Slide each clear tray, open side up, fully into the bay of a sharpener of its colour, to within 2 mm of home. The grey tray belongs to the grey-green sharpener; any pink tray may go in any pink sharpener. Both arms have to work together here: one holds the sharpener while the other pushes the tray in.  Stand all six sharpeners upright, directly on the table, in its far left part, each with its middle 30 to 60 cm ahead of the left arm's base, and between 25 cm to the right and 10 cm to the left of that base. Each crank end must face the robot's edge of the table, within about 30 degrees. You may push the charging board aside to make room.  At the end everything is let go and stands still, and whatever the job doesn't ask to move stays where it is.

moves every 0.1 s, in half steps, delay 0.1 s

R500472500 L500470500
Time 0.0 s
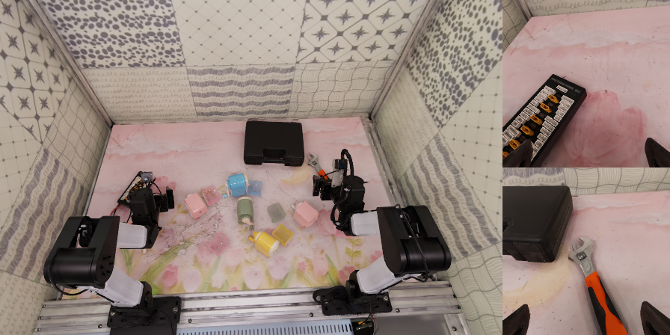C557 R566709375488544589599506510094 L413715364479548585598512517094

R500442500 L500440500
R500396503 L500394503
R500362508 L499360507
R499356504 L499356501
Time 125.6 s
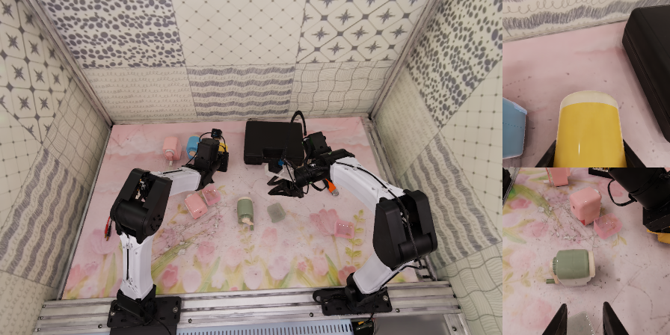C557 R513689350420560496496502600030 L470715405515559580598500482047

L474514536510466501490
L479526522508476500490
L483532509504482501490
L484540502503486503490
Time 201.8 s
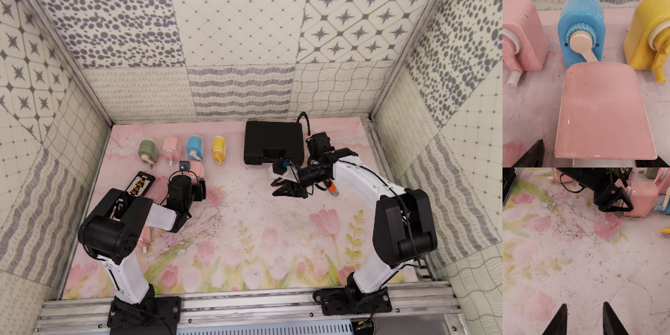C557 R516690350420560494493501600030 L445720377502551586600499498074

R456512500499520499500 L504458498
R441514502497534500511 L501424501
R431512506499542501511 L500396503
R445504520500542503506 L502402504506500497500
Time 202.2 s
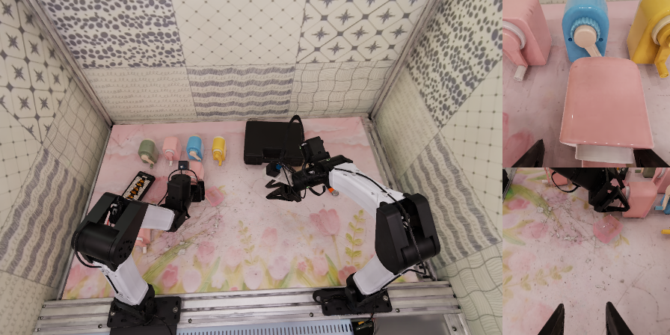C557 R510691348420560499500502600038 L444717376501554584600500499074

R451500531502544504507 L484428479500498500500
R454498534503544506507 L466460452490494502500
R450500527503544506500 L453472431486492503500
R464498524504534504500 L459480442489494500500
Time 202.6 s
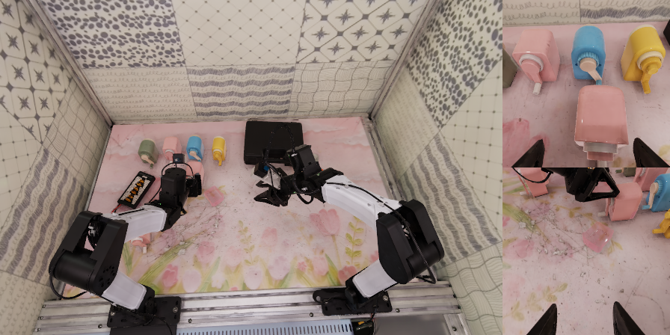C557 R502692349421560512517504598047 L443706373500554584600500500074

R461500527504536504506 L461486439489494500500
R458506527504540504506 L464492430487494499500
R451516520503542503500 L462490421487496499500
R446512523502544504507 L459486418489494498505
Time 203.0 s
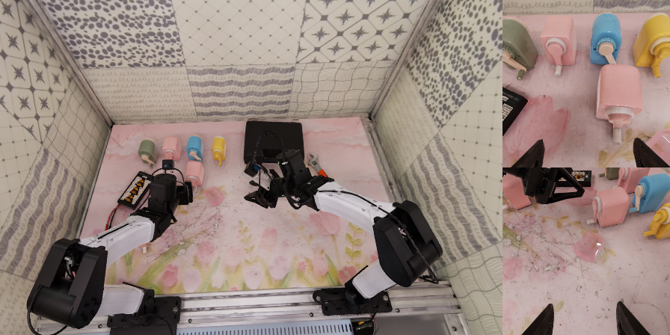C557 R495692350423559523531503595053 L436703363497558582600500504074

R447504533503548506507 L458492416489496498505
R447502536504548507500 L462502415486496498500
R446496537507550507507 L463506413483498498500
R443492540510550510507 L465508412483500498500
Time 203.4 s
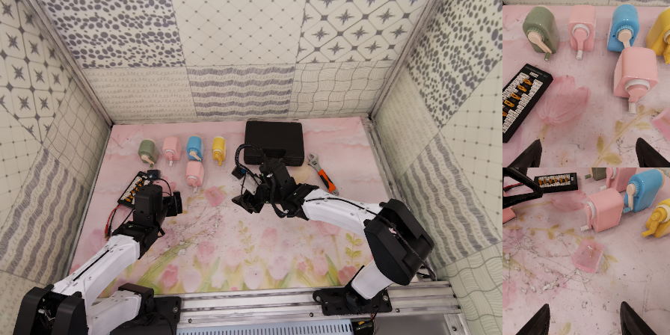C557 R487694350428560535546504589061 L429700351493560580600500509078

R445490538510550510500 L466510413484500499500
R447496536507550510507 L466514410482500499500
R450498533507550510507 L468516409482502499500
R454498531507550507500 L468516412480502498500
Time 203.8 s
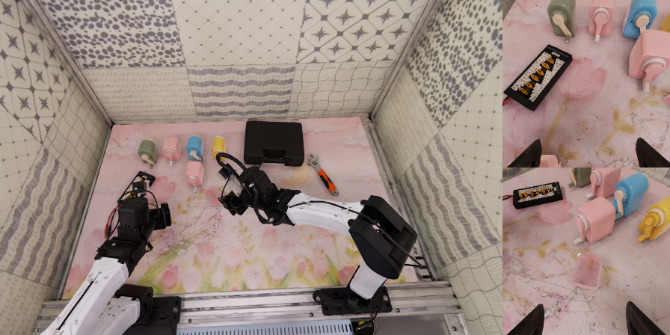C557 R478695352435559548561503579071 L421699339489563577599499514078

R453502530507550507506 L469510410483502498505
R453504527507552507506 L472504410483504498505
R464508524507546504500 L482502423486506498500
R472514521506544503505 L489502430487508496500
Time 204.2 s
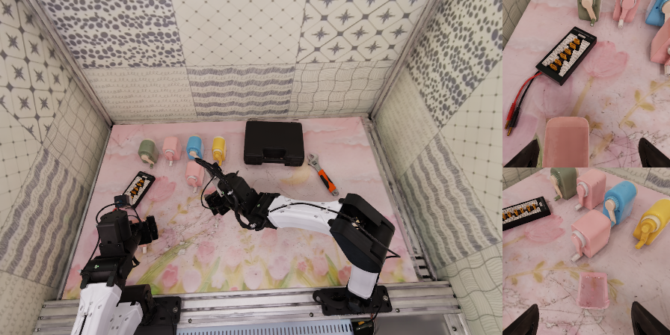C557 R468695354443557560574503567078 L413698327484566573598500522083

R481512520506540503505 L497500442487512496500
R481510518506536503500 L498492449493512496500
R485510513504530501500 L506486462497514497500
R498516514506522500500 L514486485501516499500
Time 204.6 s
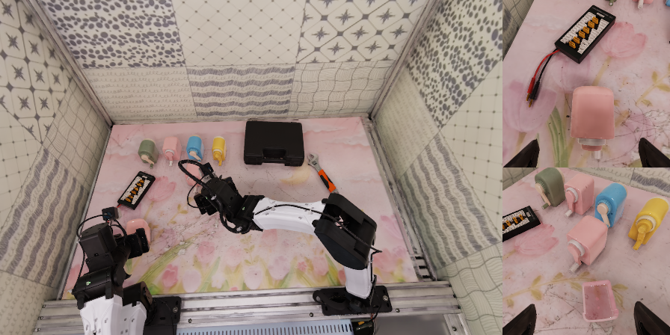C557 R464695355451556567582503557083 L408700318482571568597499526083

R509522517504516498500 L517490502503516500500
R513526518504512498500 L514490511506514500500
R513530518503510497500 L510490515507510501500
R513534515503508497500 L508492518507508501500
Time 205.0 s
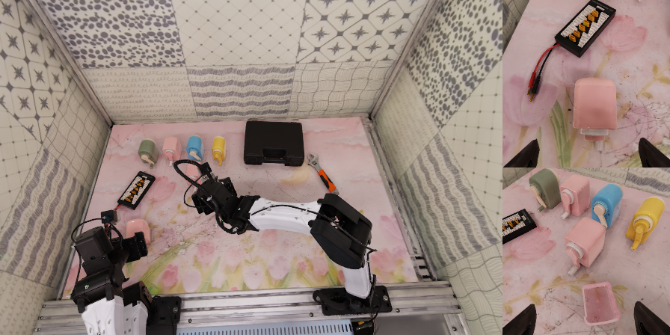C557 R463696356455556569585502553083 L408700316484572567597499525083

R516536518503508497500 L503494520507506501500
R516536518503506497500 L502498518507504501500
R512530514503506497500 L502496513507504501500
R506526508504504498500 L503492511508504500500
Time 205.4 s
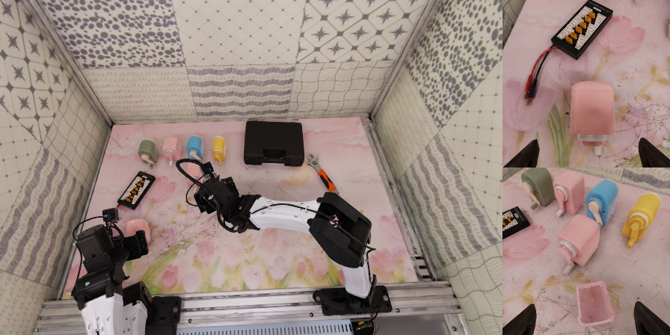C557 R465697358456557570585502552083 L408701317485572567597499523083

R502524504 L505490510507504501500
R502524504 L503490508507504501500
R502524504 L504492507506504500500
R502522504 L503494506506504500500
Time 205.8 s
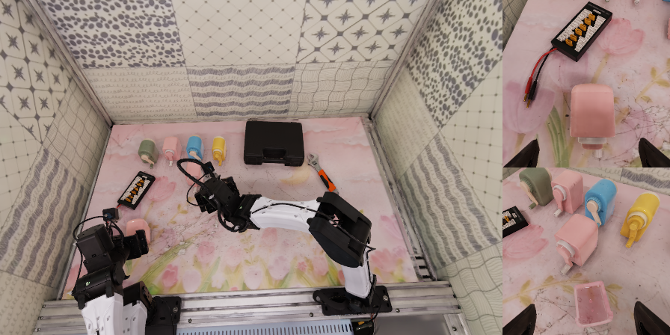C557 R465698358457557570585501552083 L408701318485572568597499523083

R502520504 L504494504
R503508506 L504496504
R503498506 L503496503
R502494504
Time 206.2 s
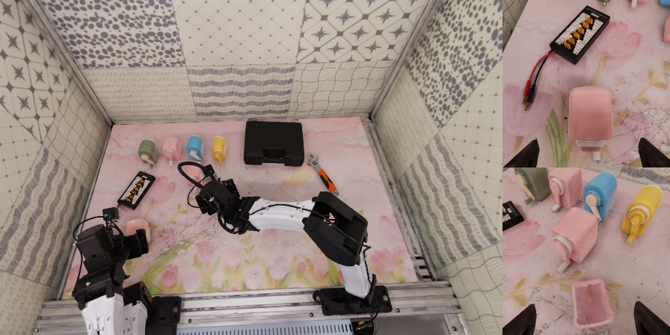C557 R465701358457557570586500552083 L408700318485570570598499522083

hold
hold
hold
hold
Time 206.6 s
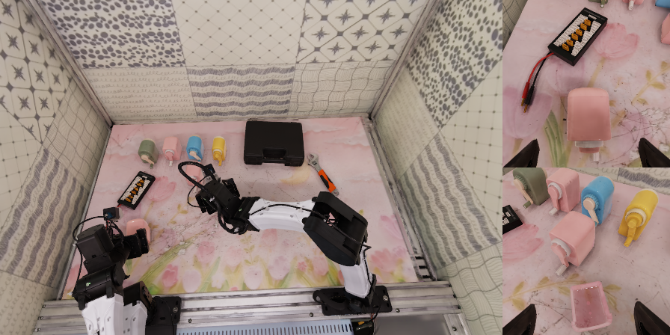C557 R465701359458555572586500550083 L409700319486570570598499521083

R501530501499494499500 L499522507
R502560504499488499500 L496544516
R499560501499488499500 L498540514
R496572504497484500500 L495538520
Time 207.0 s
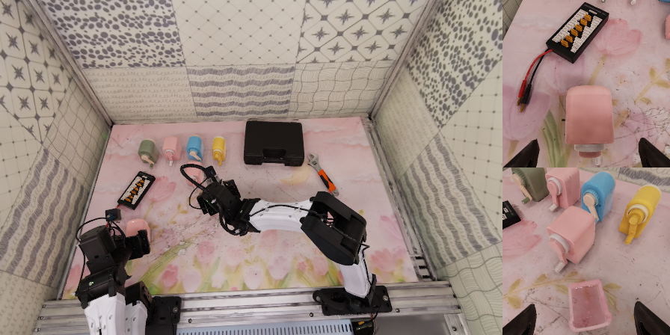C557 R466705359458556571586499552083 L409705319487571570598498521083

R487566505500480506500 L492536529
R485544505500482508500 L492530523
R486544503500482506500 L492528523
R483536503500482508500 L491520524506494503500
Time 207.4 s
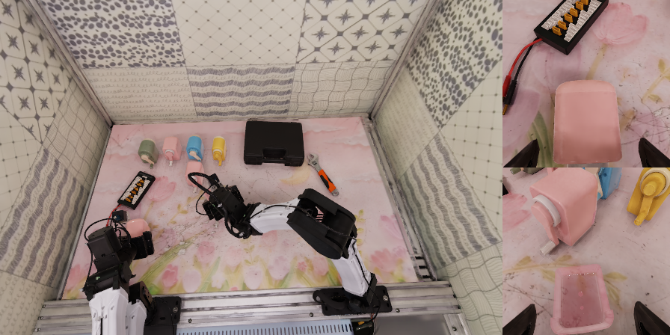C557 R468717360455558568582498557083 L409712321488572569598498519083

R483534503500482508500 L492522523506494503500
R489538500500484506500 L491524519503494503500
R489524498499488504500 L491508516504494501500
R487510496500490506500 L490500513504494501500
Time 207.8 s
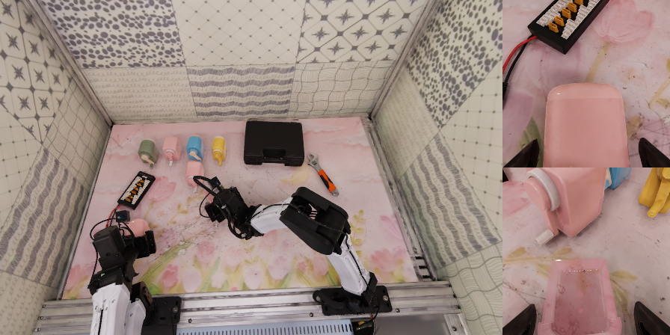C557 R467724361451557566579498561083 L408717323488571569598498519083

R486500498500492506500 L495496509504496501486
R490500499499494504500 L496500504501496501486
R494504497497494503500 L497502500500496500492
R494506497 L497502500
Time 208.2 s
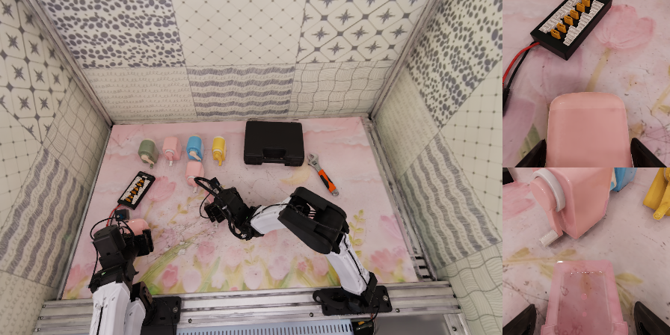C557 R466723361449556565578499563083 L408716325487569571598499520070

R494506497 L499504499
R497506497
R497504497 L499504499497498500468
L499502499499498499468
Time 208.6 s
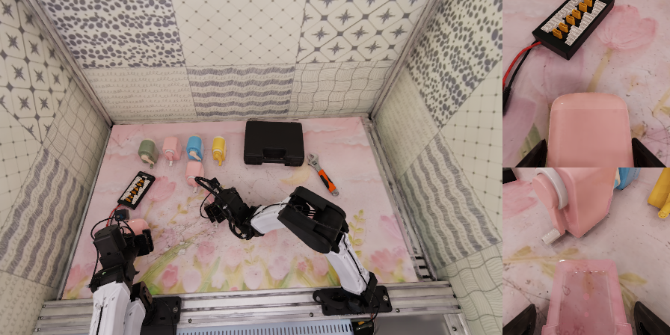C557 R466724360447556564577500564083 L408716325486570570598499521062

L500500500500500500483
L500500500500500500483
L500500500500500500483
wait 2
L499488501
L499478504501500501490
L500458503
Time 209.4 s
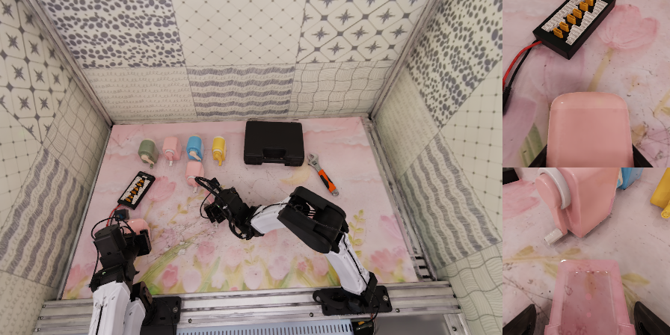C557 R465724360446556563576501565083 L407716325486570570598498522055

L499436501504500501490
L505424510504514501490
L512420517504528501490
L523432522501544501490
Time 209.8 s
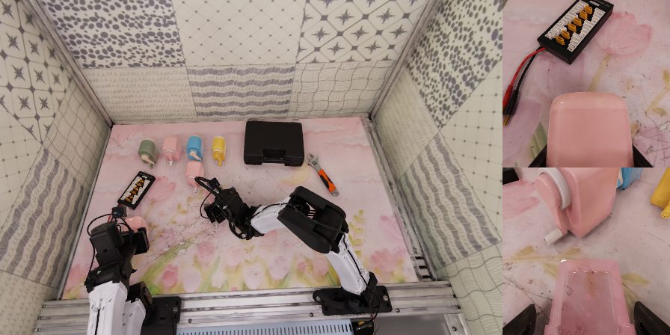C557 R465724360446556563576501565083 L407710325486570570598499520055

L533446523500554500490
R501500501500502500485 L545454526501562499490
R501500501500502500485 L552450530506566500490
R501500501500502500460 L560448532510568501490
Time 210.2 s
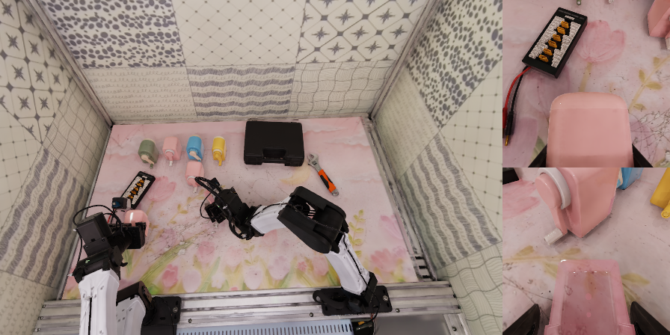C557 R465724360446556563576501565072 L410704328502573569600498500055

R500500500500502500467 L566446532511568500490
R500498500500502500482 L570448530511568500490
R500500500500502500482 L576446530513568498490
R500484500501500501482 L579446530513566498490
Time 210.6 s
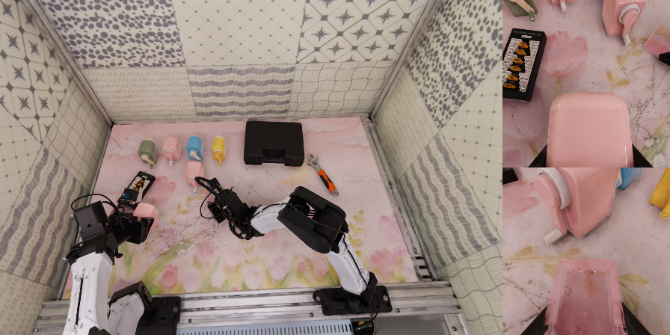C557 R465724360447556563577500564054 L418700332522573564596497471054

R497468500 L583448529511566497490
R507452498503496503490 L588450526510564495490
R518438495503492503490 L593450524510562495490
R542424493503480506490 L593452521508558494490
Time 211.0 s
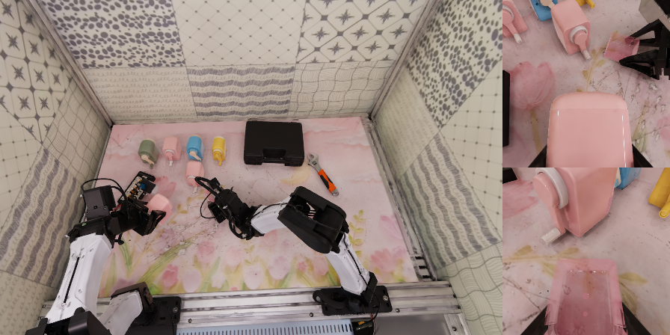C557 R466724360447556563577500564054 L429696337540573556583497444054

R556414493505470510490 L590454518508552494490
R554418493506466511490 L577458515507544493490
R542426487509462511490 L570462511507538493490
R531432482509460511490 L563464509505534491490
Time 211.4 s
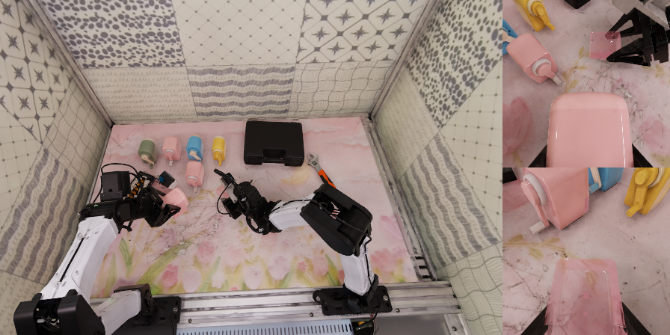C557 R479717361443557559572501569054 L441692340552572545567498426055

R535440475507458510490 L565464509504532493490
R539442473505458510490 L565462509504532493490
R542442473505458510490 L568462509505534491490
R542442470505458510490 L568464509505532491490
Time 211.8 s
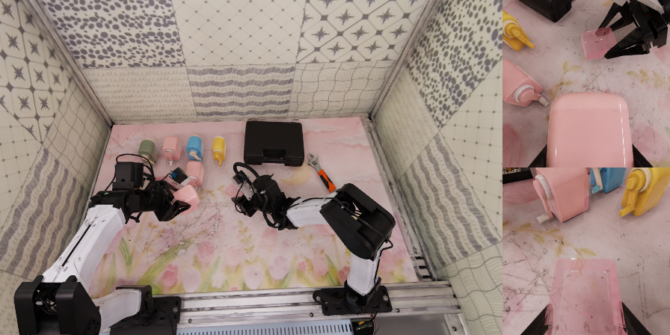C557 R488713360434556551562502579054 L450690342558572537555498417055

R541446468503456508490 L570466508503532491490
R543450463503456508490 L570464508503532491490
R550444465503452508490 L580460512503536491490
R554440463504448507490 L588460511503540491490
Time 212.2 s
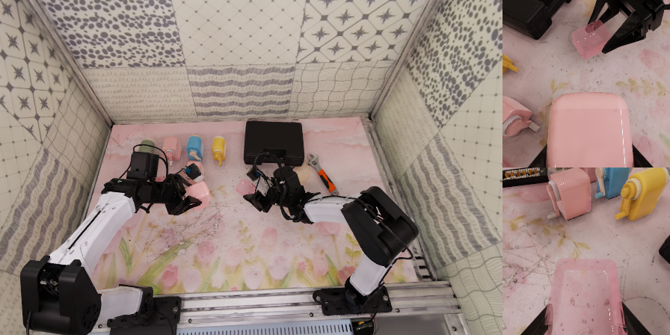C557 R498708359426553542550502586054 L459688345563572529543498410055

R554436463506448508490 L592460510501540490490
R547440459503450508490 L591462506501540490490
R537442458502452510490 L584464502500538489490
R530446459502456510490 L575466499498534490490
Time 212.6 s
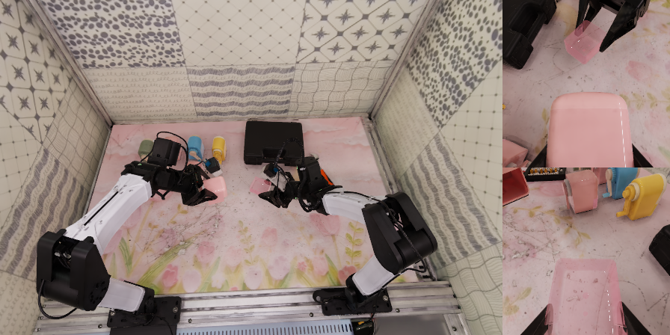C557 R509703358420553529536502593054 L472685348567572518527499404055

R524452460502462510490 L561470497498528490490
R506458459500470508490 L552474494497524492490
R490462461500476508490 L544478494497520492490
R482462467500482508490 L541480495497518492490
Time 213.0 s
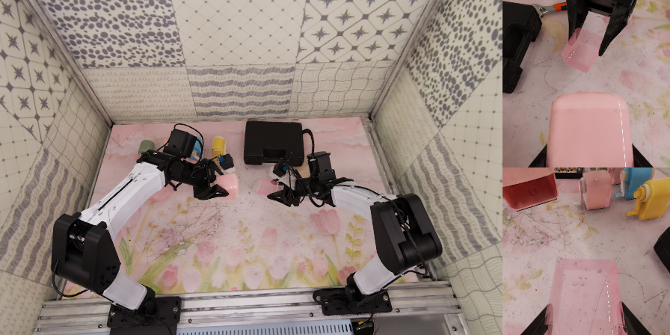C557 R514701356417553519525503597054 L481684350569572510516499401055

R482460475502488510490 L534482493497516492490
R481458479503488508490 L531480493497516492490
R480458478503490508490 L530480495498514493490
R481460479502490510490 L531480493497514492490
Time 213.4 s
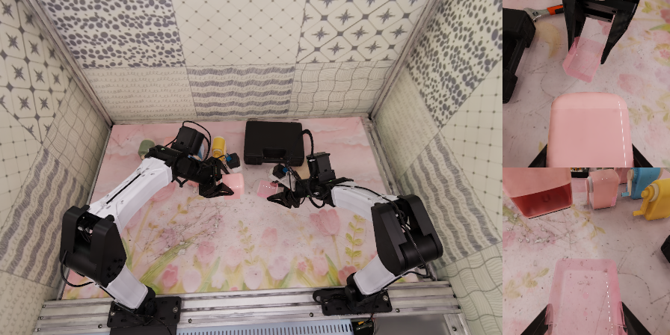C557 R514701354417553517522504597054 L485684351568573507511498401055

R481462479500492508490 L529482492497514492490
R484464482500492508490 L524482492497512492490
R485464483500492508490 L517482491497510492490
R487464485502492507490 L514480491497510492490
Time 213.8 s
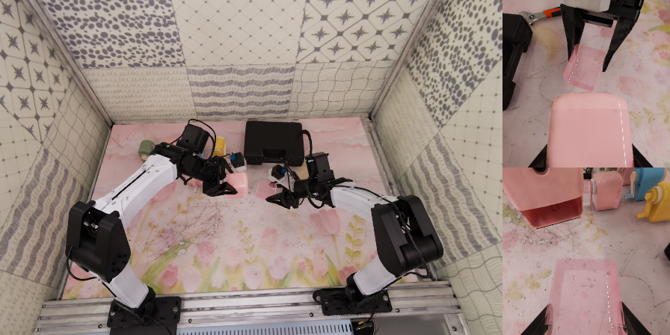C557 R513700353416553516521504598054 L487684352568573505509498400055

R488466486502492507490 L512480490497510492490
R488464486502494507490 L514480491498510490490
R488468489502494507490 L512480490497508492490
R491476492502494507490 L511484491498506493490
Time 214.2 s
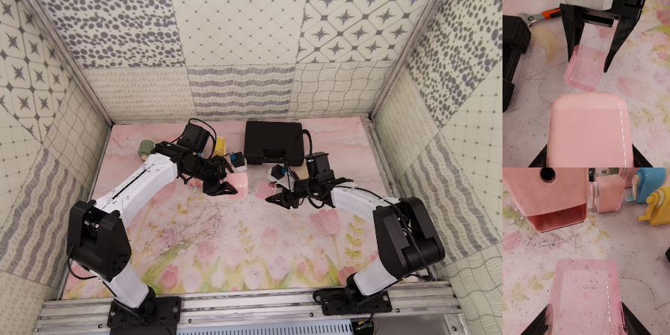C557 R512698352416552515520504598054 L488683351569572503507498400055

R494490495 L508488494500504494490
R498500496 L505496494
L503498497
hold
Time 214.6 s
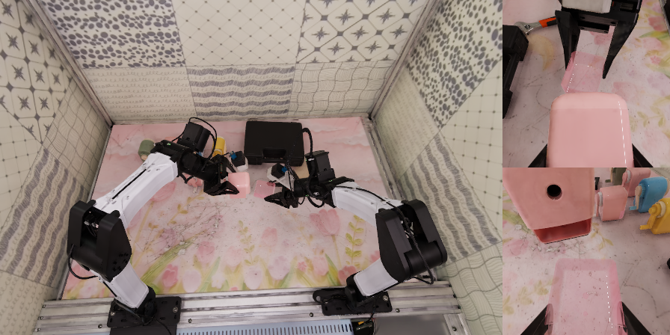C557 R511695352414549514518504598054 L489682351571570501505497400055

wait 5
R489494498500496500490
R477484495499490499490
R470478494499492499490
R471478492499494499490
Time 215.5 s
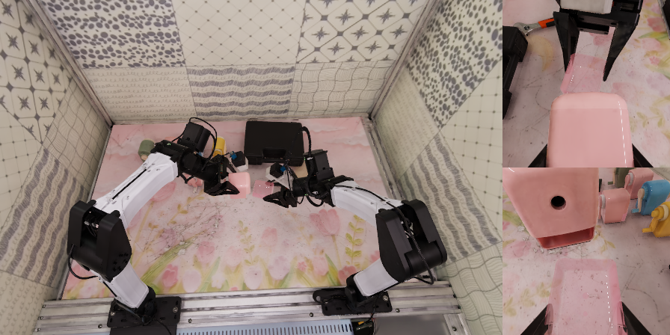C557 R509693351414549512516503599054 L489682350571570501505497400055

R483490489
R491490492
R494482497
R493478499500504500490
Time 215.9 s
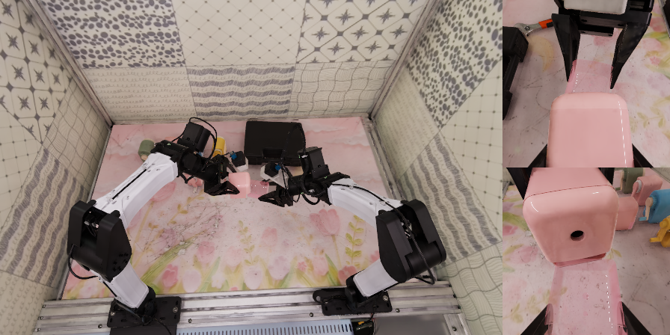C557 R506691350413549509512505599054 L489682351571570501505497400055

R492480500
R490486502
R489494503
R487494505
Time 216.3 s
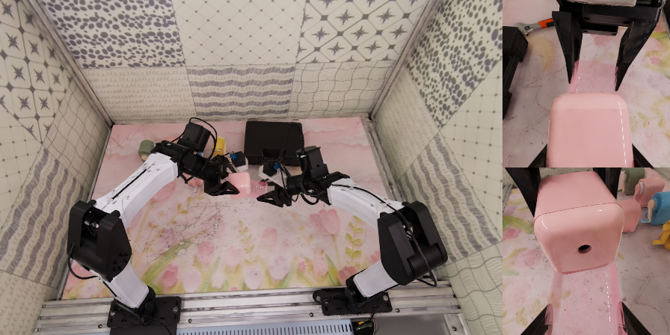C557 R504690348413549508512506599054 L489682350571570501505497400055

R493496496504504498490
R497496486
R499498483504500498490
R499500480
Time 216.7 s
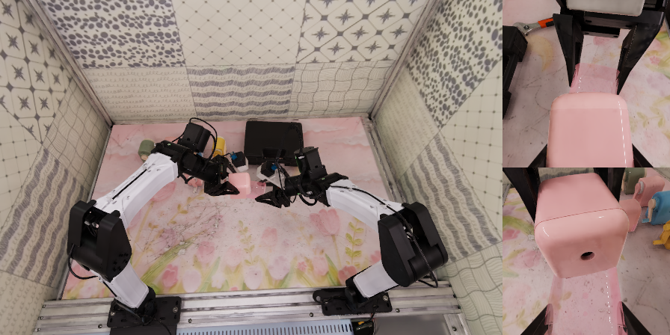C557 R504690348414550509514505599054 L489682350571570501504497400055

R493500487501486501490 L497498503
R488500492501474501490 L496498504
R484500496500466500490 L496498504
R483500498499460501490 L497498503
